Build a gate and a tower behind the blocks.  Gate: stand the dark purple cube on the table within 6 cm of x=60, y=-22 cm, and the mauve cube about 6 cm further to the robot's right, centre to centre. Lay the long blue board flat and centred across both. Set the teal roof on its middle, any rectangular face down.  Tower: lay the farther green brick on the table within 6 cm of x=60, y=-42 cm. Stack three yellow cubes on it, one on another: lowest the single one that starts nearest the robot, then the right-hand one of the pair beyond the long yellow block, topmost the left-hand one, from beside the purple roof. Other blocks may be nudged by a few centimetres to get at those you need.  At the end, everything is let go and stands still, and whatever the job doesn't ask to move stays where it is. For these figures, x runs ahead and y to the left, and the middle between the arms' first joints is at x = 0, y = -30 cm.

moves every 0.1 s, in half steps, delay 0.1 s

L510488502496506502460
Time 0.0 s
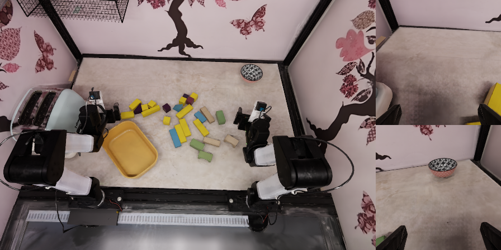C563 R575689365515527595598505483086 L416692373493540591600501507085

L520478503490512504460
L548476508484522507476
L575472517480532511500
L571486513482530509500
L572504507476530511500
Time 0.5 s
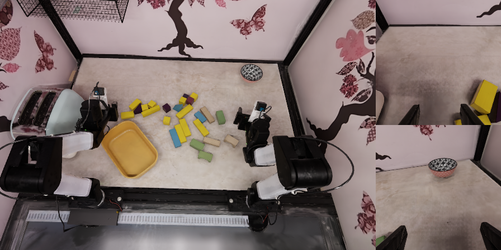C563 R575689365515527595598505483086 L424689375502548588600504495043

L574510505474530511500
L566502507480526511500
L575502511478530511500
L574514507475532513500
L564512507476528511500
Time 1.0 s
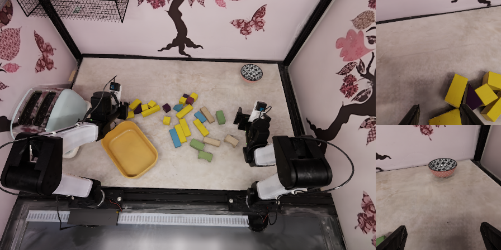C563 R575689365515527595598505483086 L437691376513560579597509478043

L572510505476530511500
L576512505474532511500
L568510505478528509500
L572510503476530509500
L576512501472532511500
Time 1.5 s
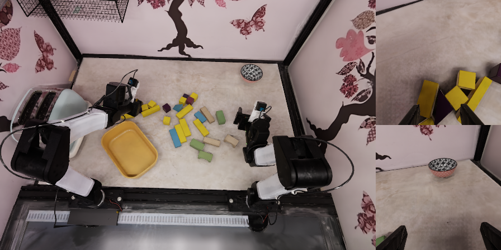C563 R575689365515527595598505483086 L451692377522571567591509460043

L566510503476528511500
L574508501476532511500
L574514495472534511500
L564512497476528509500
L566512495476530509500
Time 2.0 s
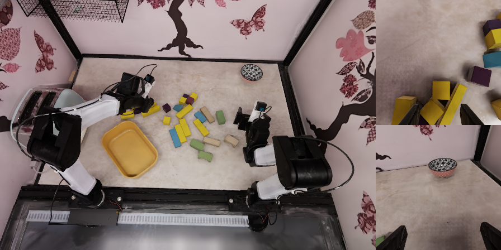C563 R575689365515527595598505483086 L465693380529580552581508442043

L558512489476528509500
L560510495476528509500
L548508492480522507500
L538510488482520507500
L531510487484516507500
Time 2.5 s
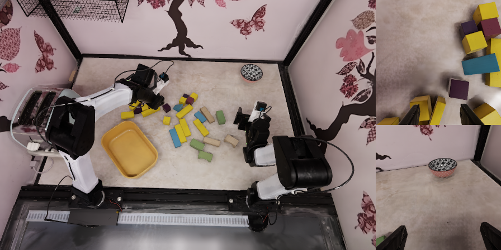C563 R575689365515527595598505483086 L474695381531586540573505432043

L532508491486516505500
L530506493488514505500
L528504493488514503500
L526504495488512503500
L526504495490512502500
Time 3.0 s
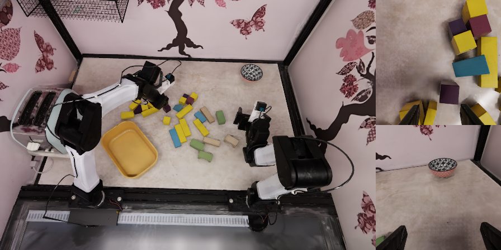C563 R575689365515527595598505483086 L479696381531590532568503427043

L526504493490512502500
L520504493492510502500
L514502493494508500500
L510502494494506500500
L510502496496504500500
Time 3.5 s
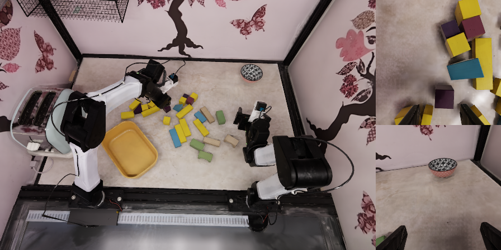C563 R575689365515527595598505483086 L481696381531591528565501424043

L510500498
L510500498
L508500498
L506500498
hold
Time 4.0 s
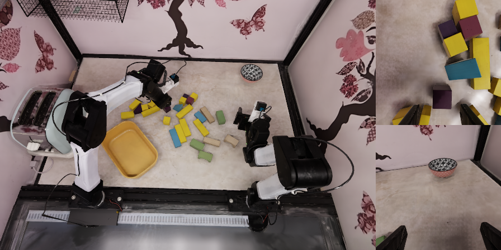C563 R575689365515527595598505483086 L482696380531591527565501424043

hold
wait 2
L502520500
L504536500
L504546502
L502552500500502500500
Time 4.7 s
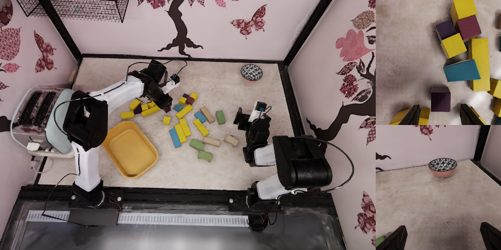C563 R575689365515527595598505483086 L483699380531591526564500423043

L500546500
L500536502
L500530502
L500528502
L500530498
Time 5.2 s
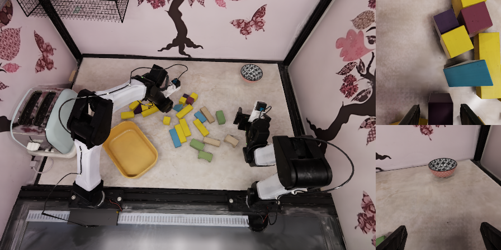C563 R575689365515527595598505483086 L483704381531591526563500423043

L500528498
L500526498
L500522498
L498518498
L496516496
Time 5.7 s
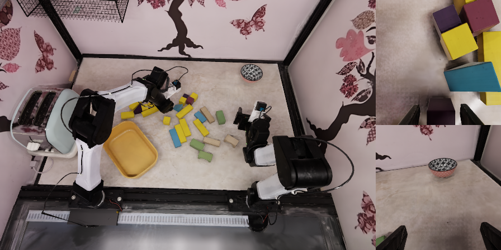C563 R575689365515527595598505483086 L484707381532591526563500422043

L496514496
L496514494
L496514494
L496512496
L498504500
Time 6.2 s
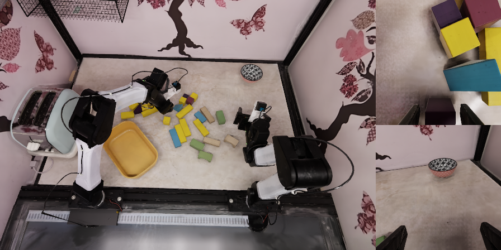C563 R575689365515527595598505483086 L483708380531591526563500422043

hold
hold
hold
hold
L500500500500500500477
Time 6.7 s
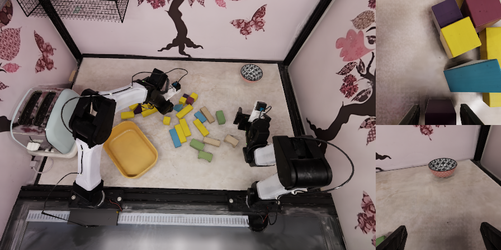C563 R575689365515527595598505483086 L483708380532591526563500422043

L500500500500500500477
L500500500500500500487
L500500500500500500491
L500500500500500500491
L500500500500500500491
L500480500
L500460500
L500440500
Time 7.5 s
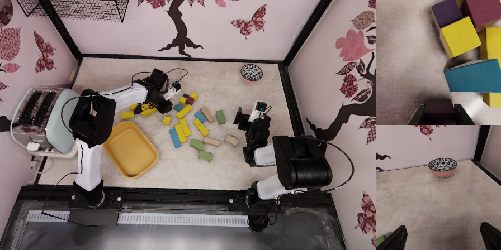C563 R575689365515527595598505483086 L483708380532591526563500422029

L500422500
L502404504
L500394504506500496490
L498398510506490496490
L497410516506482496490
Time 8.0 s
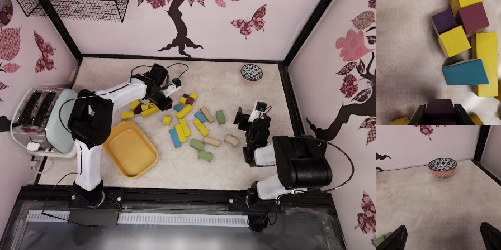C563 R575689365515527595598505483086 L484700380531592524563499422029

L492436538504466498490
L482456555504454500490
L479476569504446500490
L473502573500442502490
L467520572496440504490
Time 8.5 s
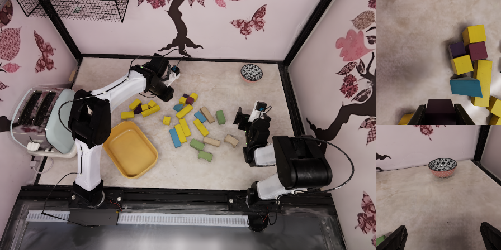C563 R575689365515527595598505483086 L485694389528590533578499438029

L461520576496438504490
L461510576500438502490
L461506576502438502490
L461508574500436502490
L461512570500438504490
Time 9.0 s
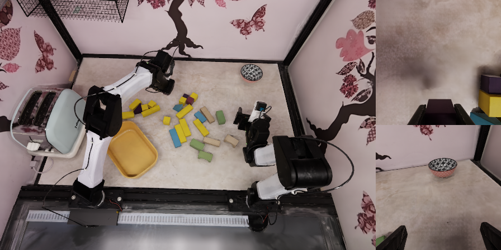C563 R575689365515527595598505483086 L482699401517591538593498464029

L464508548498452504490
L461514534498458506490
L463516526498462506490
L467516529500464506490
L469516527500468506490
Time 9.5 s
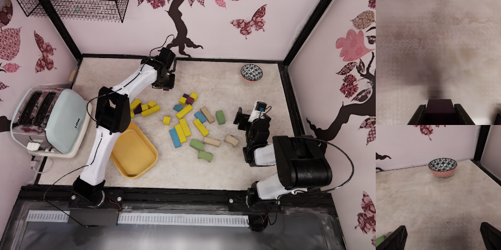C563 R575689365515527595598505483086 L480704411506591541599498489029

L469508519500474506490
L471504513500482506490
L470502509500486506490
L474504511502490506490
L476508511502492506490
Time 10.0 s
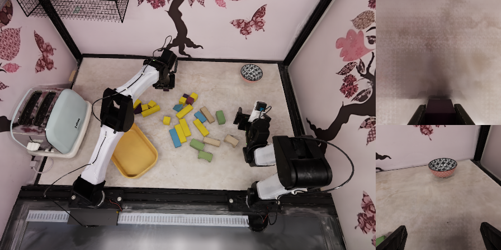C563 R575689365515527595598505483086 L480708412503592540600498497029

L476510511502492506490
L477510513502492506490
L476510511502492506490
L476508511502492506490
L476506511502492506490
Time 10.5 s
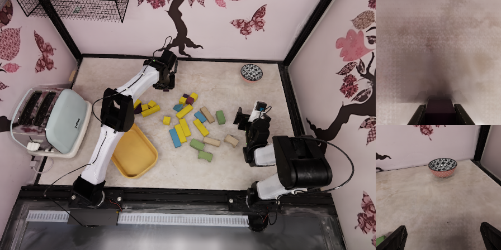C563 R575689365515527595598505483086 L480708412503592540600498497029

L476506511502492506490
L476506511502492506490
L478506509502494504490
L482506505
L488506503
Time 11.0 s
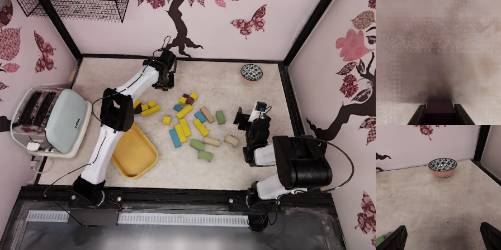C563 R575689365515527595598505483086 L477708414501591542600499500029

L494506496
L498506494
L498506494
L498506494
L498506494
L498506494
L498504494
L498506494
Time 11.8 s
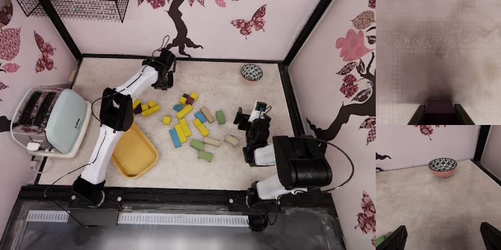C563 R575689365515527595598505483086 L477708414500591542600499500029

L498506494
L498506494
R500500500500500500460 L498506494496500502522
R500500500500500500460 L498506494496500502522
R500500500500500500476 L500504494498500502515
L502494498
L506486502
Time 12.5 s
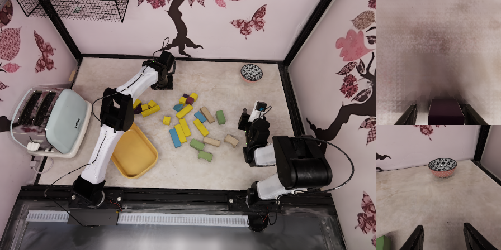C563 R575689365515527595598505483043 L476711413498592540600501501049

L508484504
L508484504
L508484504
R476502509494486496500 L508464506506502496500
R451506518486472493500 L510442510510502494500
R431506527481462489500 L508432492506502496500
R419502530481454487500 L507422472502502498500
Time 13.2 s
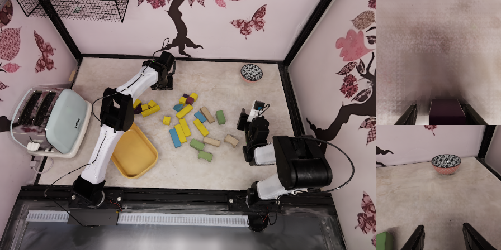C563 R572690366510531595599503489043 L476711413498592540600501501049

R415508526477452485500 L507406468
R415514522475452483500 L507404470
R413514520473450483500 L509414470508498498500
R415514518473450483500 L510428464508498498500
R419520516473452485500 L515446441508494500500
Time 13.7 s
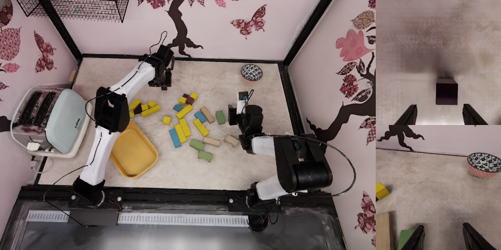C563 R557690373487542590598496517043 L475699408498592540600501502049

R422526511473454485500 L521450429514494497500
R438532503475462487500 L521454441518494497500
R446530500477466487500 L528452445524492493500
R448524500479466489500 L528450453528490493500
R444518506481466489500 L523456439526488493500
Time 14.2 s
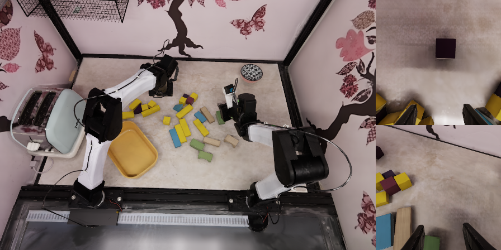C563 R545692377469555578591492541043 L476697390493591541600505505049

R456514502486472493500 L522458459524490493500
R456516500484474493500 L522458457524490491500
R454518500484472491500 L520462453524488493500
R446516506482468491500 L517466433524488495500
R456512502486474493500 L518464449522490493500
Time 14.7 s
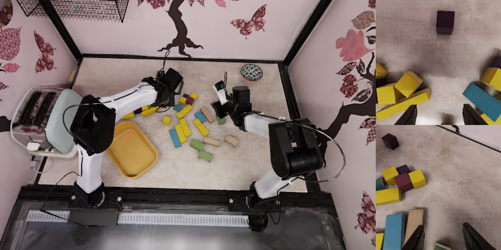C563 R537693380461562568583492556043 L478695377490588547599506510049

R458514500484474493500 L520464447522490493500
R454518496482472493500 L518464445522488493500
R446518502482468491500 L513470431522486495500
R456516498484472493500 L512470445518488495500
R458516494484472493500 L513470443518488493500
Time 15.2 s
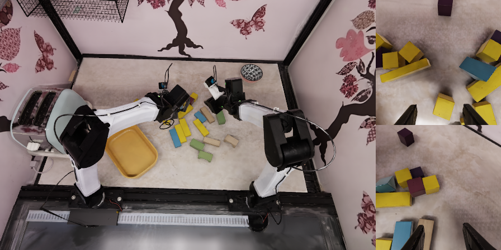C563 R530694383455568558574492566043 L481693364488584553599505513049

R458518494482470493500 L507472438518486493500
R450518498482468493500 L503476422518484497500
R458516494484472495500 L503478436516488497500
R459516488482474495500 L503478438516488497500
R465516486482476495500 L493482440514486499500
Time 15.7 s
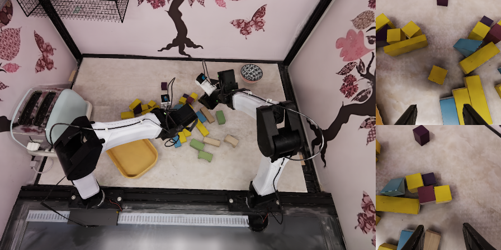C563 R522695385450574546563494578043 L486691349488579560598502517049

R464514492484476495500 L491482440512486501500
R467516487486478495500 L494482444512488501500
R473516485486482495500 L490482452510488500500
R479514483488486497500 L485484469508490502500
R485512485490490498500 L483484475508492502500
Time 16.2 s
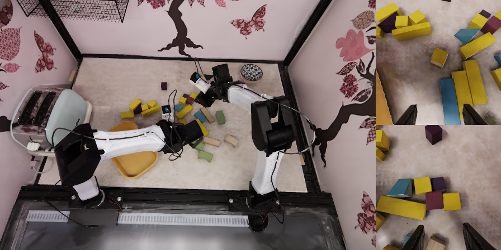C563 R518696386449578537555496583043 L487690339484576563597501523049

R489510486492492500500 L485484477506494502500
R489508488492492500500 L487486475506496502500
R490508490494492502500 L489484476506496502500
R490506492494494502500 L487486477506496502500
R492506490496496502500 L487486477506496502500
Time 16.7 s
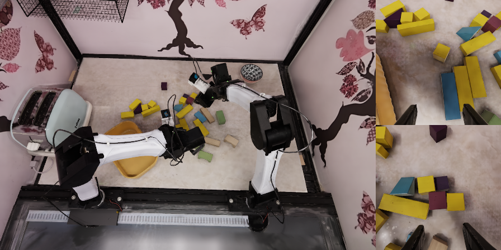C563 R517696386449578535554498584043 L488690336483575564597500525049

R494504494 L487486481506496504500
R496500496 L487486487
L488486493
L488488497
L490488496
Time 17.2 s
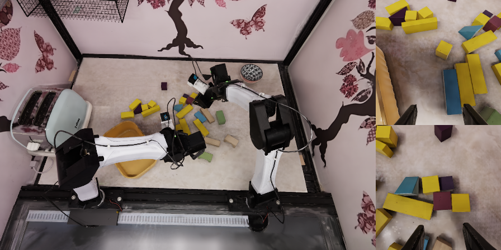C563 R516697384447579533552499585043 L487689334482574565596499527049

L492488496
L494488496
L496490496
L496492498
hold
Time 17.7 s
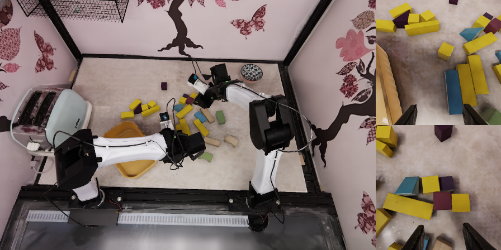C563 R516697384447579533552499585043 L486688333481573566596500527049

hold
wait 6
R498516500498500498500
R494532500
R492546500496500496500
R492556498496500496500
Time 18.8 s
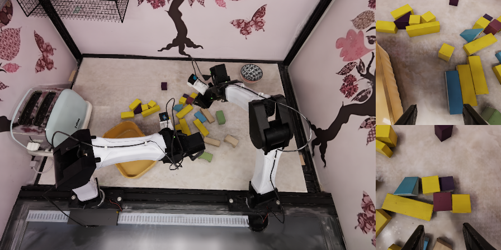C563 R516699385447579532552500586043 L486688333481573566596500527049

R496550498
R500542502
R502524504
R502514506
R502508504
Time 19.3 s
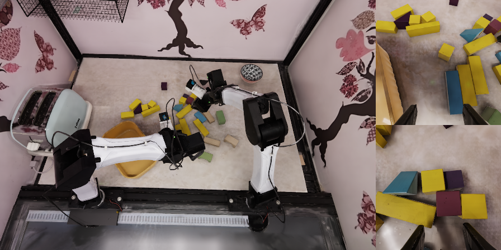C563 R515706384448580531551501586043 L486688333481573566596500527049

R502508504
R500510502
R500510504
R492508508
R487506515
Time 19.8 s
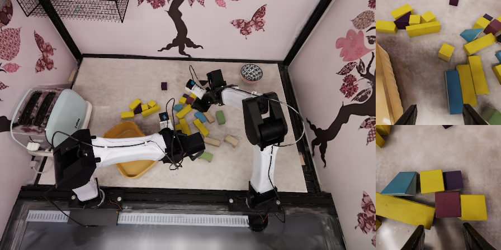C563 R515707384448580531551500586043 L486688333481573566596500527049

R483500521
R483494523
R485494521
R487496517
R489498515
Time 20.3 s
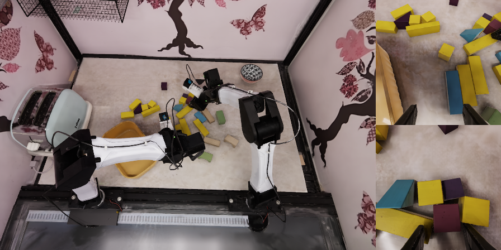C563 R511707387448579531551499586043 L486688333481573566596500527049

R489500515
R492500510
R496500508
hold
R500498504
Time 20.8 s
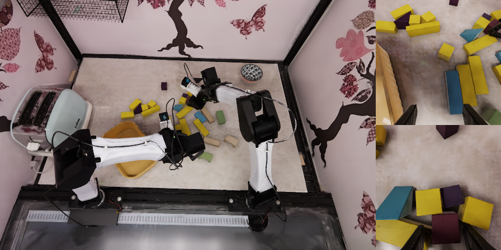C563 R510707389448580531551499586043 L486688333481573566596500527049

R500498504
R500498504
R500498504
hold
hold
hold
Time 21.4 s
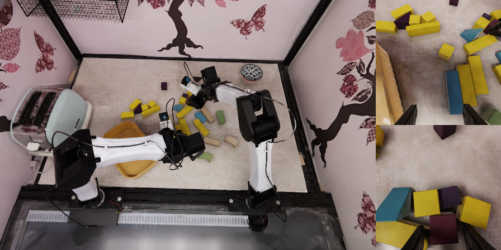C563 R510707389449580531552500586043 L486688333481573566596500527049

hold
hold
hold
R500498502500500500478
R500500500500500500478
R500500500500500500489
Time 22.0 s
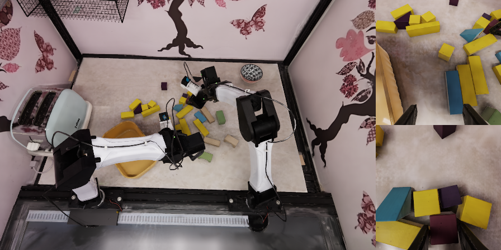C563 R510707389449580531552500585030 L486688333481573566596500527049

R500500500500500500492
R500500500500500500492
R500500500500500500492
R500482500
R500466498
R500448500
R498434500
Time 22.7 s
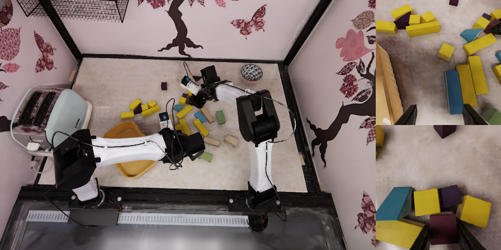C563 R510706389449581530552501585030 L486688333481573566596500527049

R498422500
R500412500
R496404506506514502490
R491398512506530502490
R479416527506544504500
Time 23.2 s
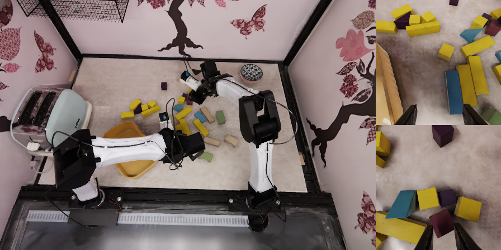C563 R509697390452582531556502583020 L486688333481573566596500527049

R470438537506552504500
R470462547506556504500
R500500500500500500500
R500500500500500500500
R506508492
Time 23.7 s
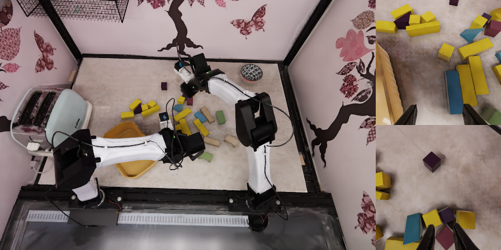C563 R502691393457581540568501573020 L486688333481573566596500527049

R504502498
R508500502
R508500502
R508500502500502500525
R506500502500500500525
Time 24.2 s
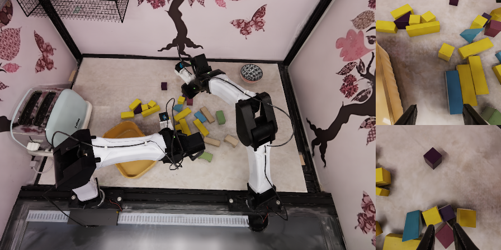C563 R503691393457581539568501573030 L486688333481573566596500527049

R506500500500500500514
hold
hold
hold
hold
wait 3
